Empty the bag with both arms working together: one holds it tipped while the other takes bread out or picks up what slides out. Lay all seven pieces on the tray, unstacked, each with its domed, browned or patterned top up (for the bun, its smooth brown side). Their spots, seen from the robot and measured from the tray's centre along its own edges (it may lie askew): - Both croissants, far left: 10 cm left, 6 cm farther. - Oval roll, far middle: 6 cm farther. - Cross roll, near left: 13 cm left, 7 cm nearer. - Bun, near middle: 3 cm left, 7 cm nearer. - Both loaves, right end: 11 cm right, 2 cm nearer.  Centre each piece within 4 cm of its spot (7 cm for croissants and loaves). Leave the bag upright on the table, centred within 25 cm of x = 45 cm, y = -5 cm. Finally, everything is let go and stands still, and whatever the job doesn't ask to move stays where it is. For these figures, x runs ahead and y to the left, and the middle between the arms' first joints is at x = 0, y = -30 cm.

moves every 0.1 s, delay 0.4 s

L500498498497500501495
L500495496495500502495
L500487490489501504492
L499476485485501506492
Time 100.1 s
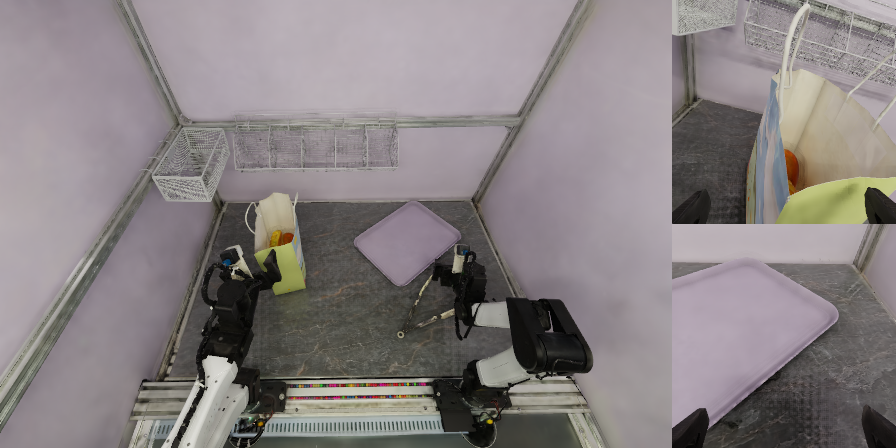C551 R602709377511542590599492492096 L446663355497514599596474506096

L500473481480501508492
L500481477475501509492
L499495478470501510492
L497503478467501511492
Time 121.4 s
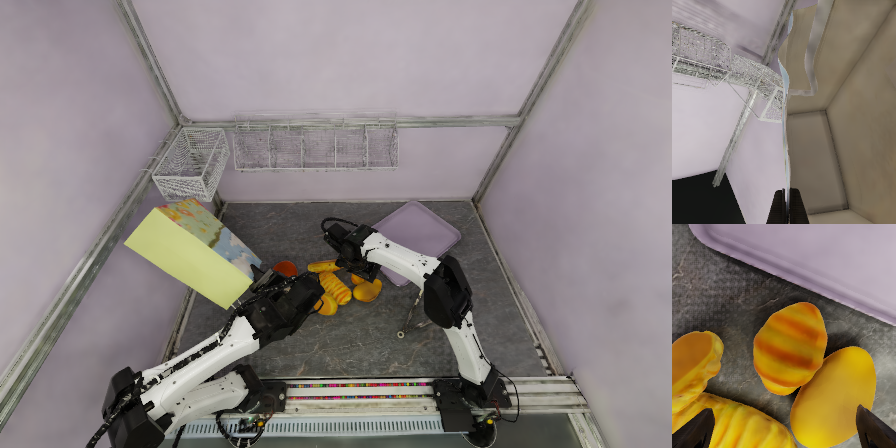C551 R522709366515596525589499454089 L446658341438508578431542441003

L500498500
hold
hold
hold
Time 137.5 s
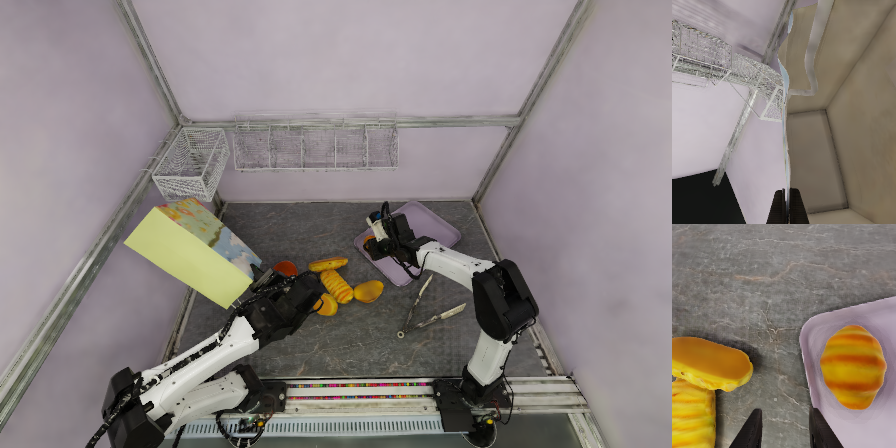C551 R531701388454572552585518550030 L446657341438507578431543441003

R525489508503493502500
R529487512503493503500
R536487518503495503500
R536490519503494503500
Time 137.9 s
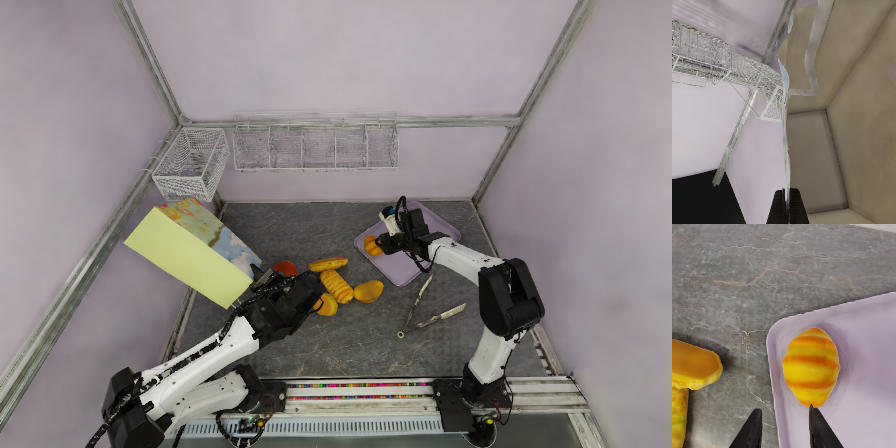C551 R542701393454571553585518550030 L446657341438507578431543441003

R533496517502493503500
R519499507501493502500
R519499507501493503500
R522497510501493503500
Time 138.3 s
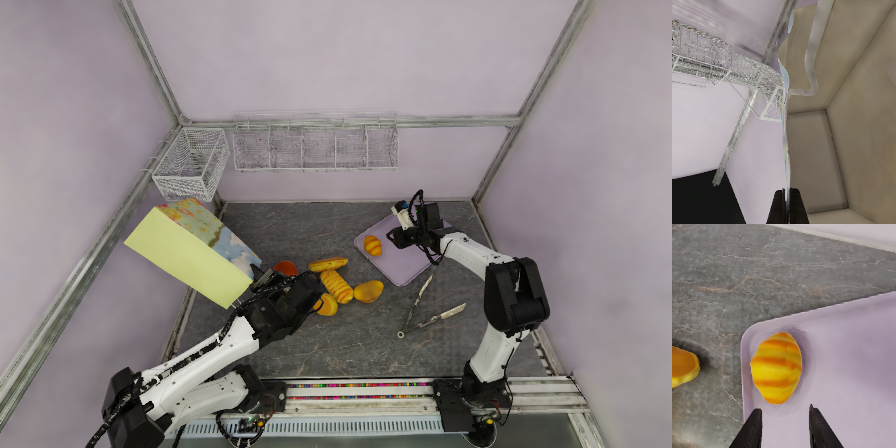C551 R553697399453569555584517551030 L446657341438507578431543441003

R528496516502493503500
R523497511501494503500
R523498508501494503500
R522498508501493503500
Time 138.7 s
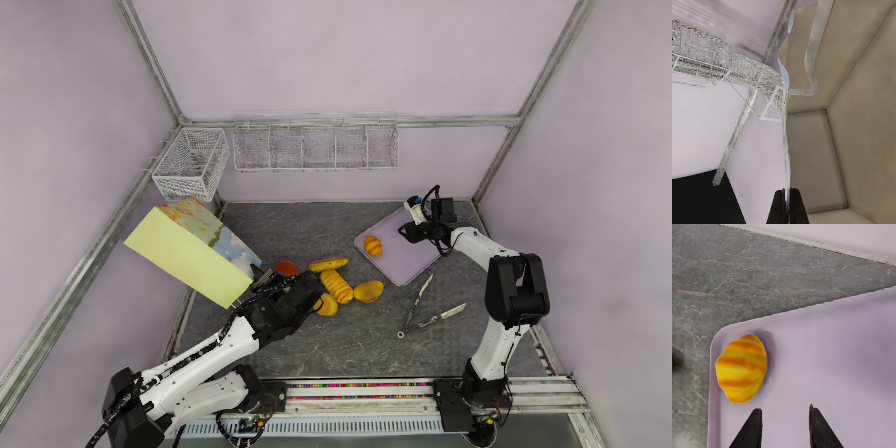C551 R562698404451568555583518553030 L446657341438507578431543441003

R528498514501493503500
R521499508501494503500
R523500508501495503500
R522501507500494504500
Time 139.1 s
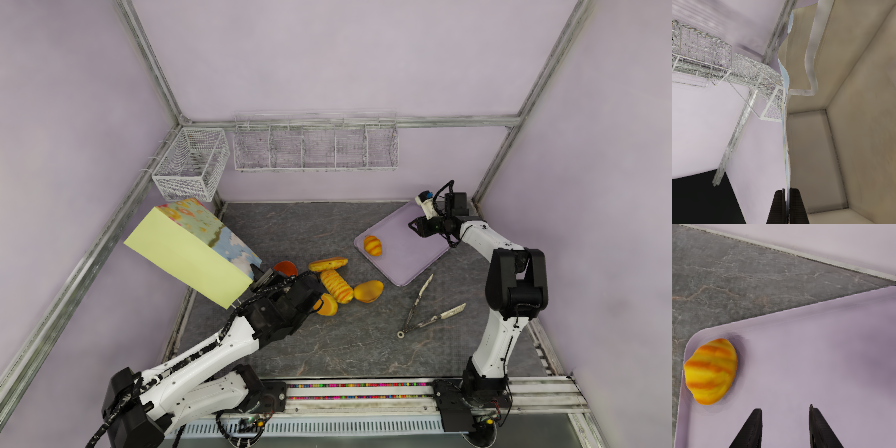C551 R572698410451567556583517553030 L446657341438507578431543441003

R528500514501493504500
R521500508501494504500
R524501506500495504500
R522502506500494504500
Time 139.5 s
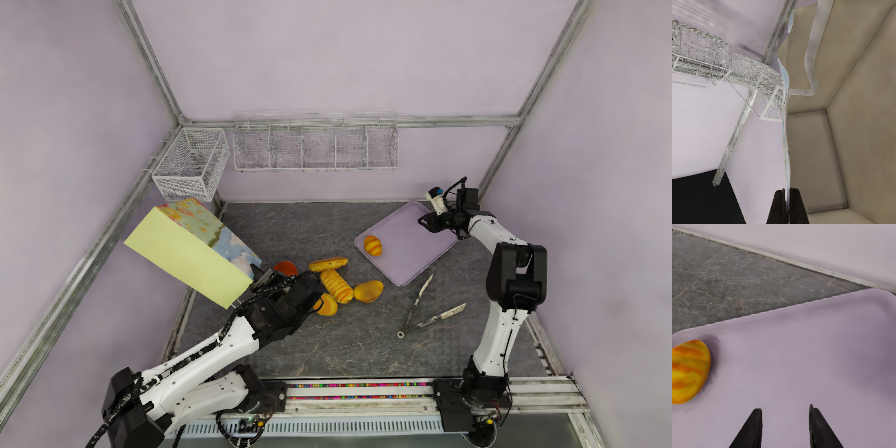C551 R582699416450566556583517553030 L446657341438507578431543441003

R527501513501494504500
R520502506500494504500
R519503502499495504500
R514502500499494505500
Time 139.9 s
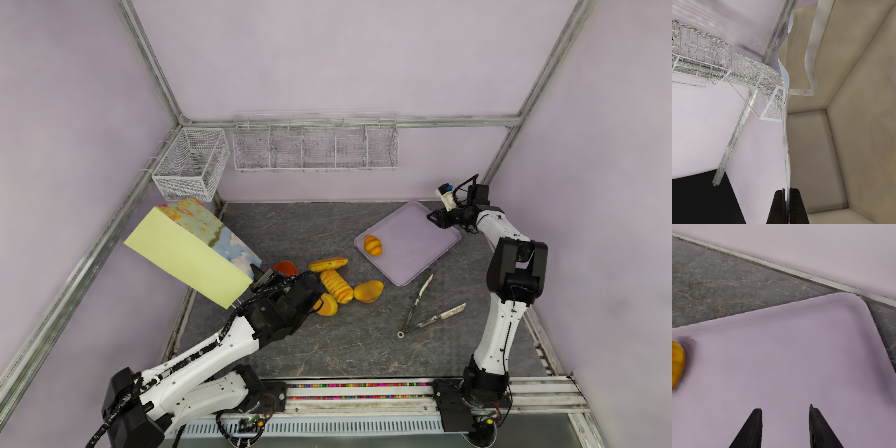C551 R592699422450565557583516554030 L446657341438507578431543441003

R513500504500494505500
R513501502500495505500
R511502499499495505500
R507502497499495505500
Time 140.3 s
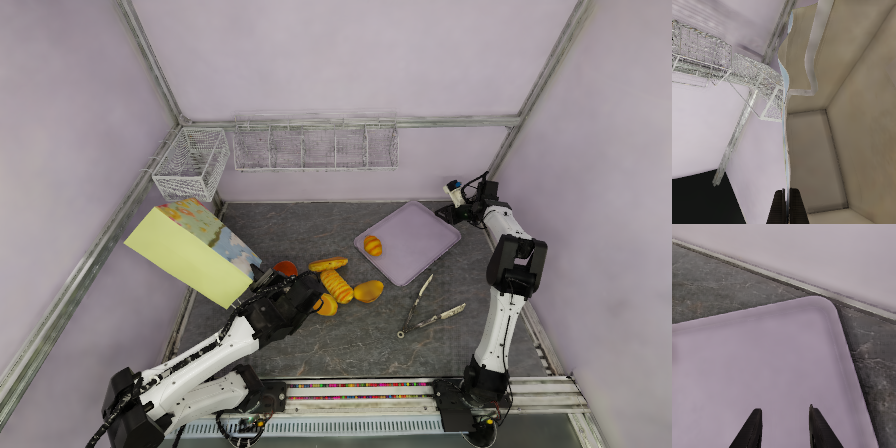C551 R601700428450564558582515555030 L446657341438507578431543441003

R504501497499495505500
R502501496499495505500
R502500496499496505500
R503500496499496505500
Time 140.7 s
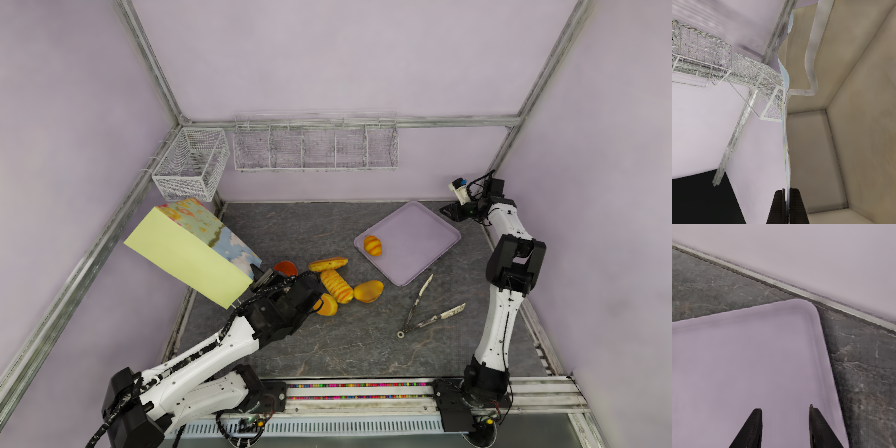C551 R607701431449563558582515556030 L446657341438507578431543441003

R504500497499496505500
R503500496499496505500
R500500494499497505500
R497501492499497505500
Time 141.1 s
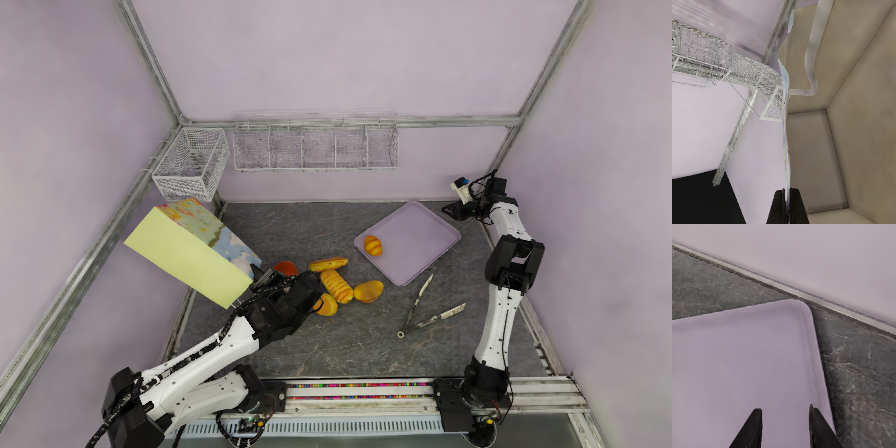C551 R608702432448563557581516556030 L446657341438507578431543441003

R496500492499496505500
R496500492499496505500
R496500492499496505500
R497500494499497504500
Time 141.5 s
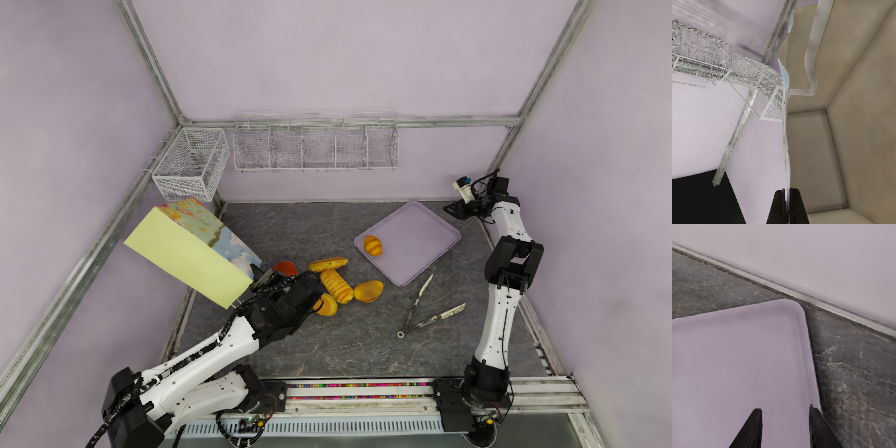C551 R610702433448563558581515556030 L446657341438507578431543441003

R498501495499498503500
R498501497
R498501498
R499502499
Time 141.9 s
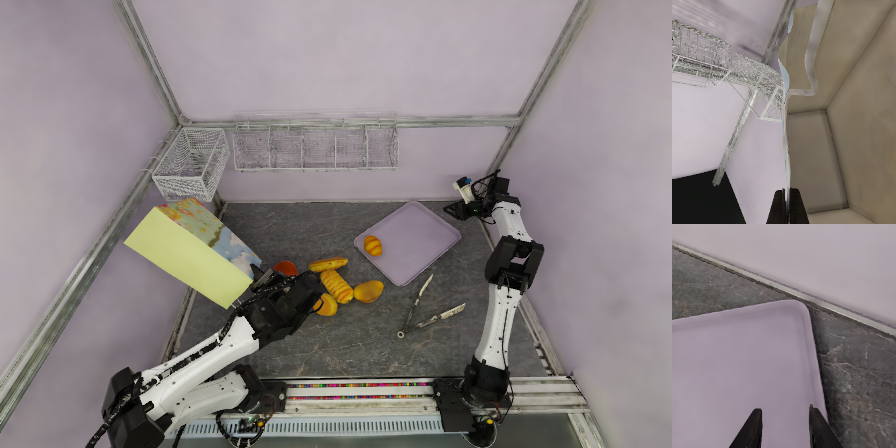C551 R609701432445562556580518558030 L446657341438507578431543441003

R500502500
R500502500
hold
hold
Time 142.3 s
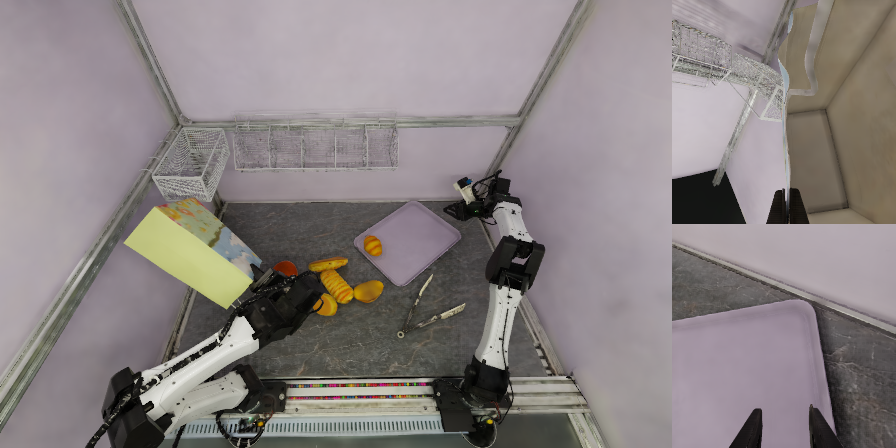C551 R609701431443561555578519559030 L446657341438507578431543441003

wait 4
R495501496500500499532
R489501491500500498532
R478496483500499497540
R473475481505499494524
R471457488510498493512
R469451490513498492500
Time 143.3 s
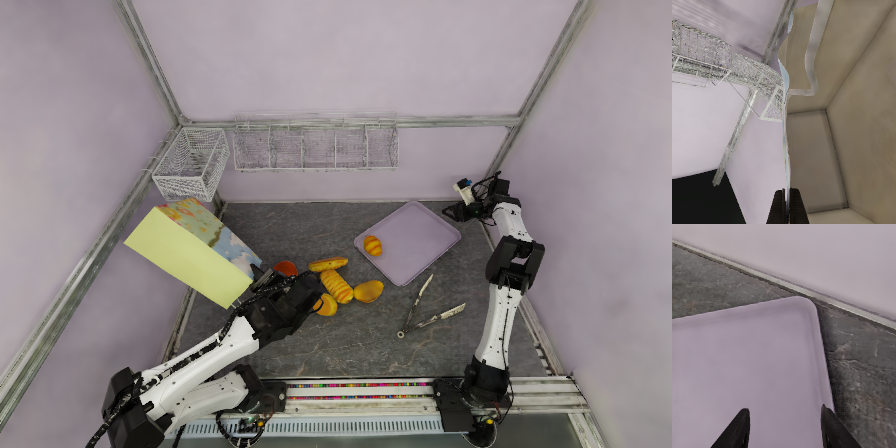C551 R608707429442563552578524558061 L446657341438507578431543441003

R471459489511499492500
R471471483507500493500
R470476482506500493500
R469476482506500493500
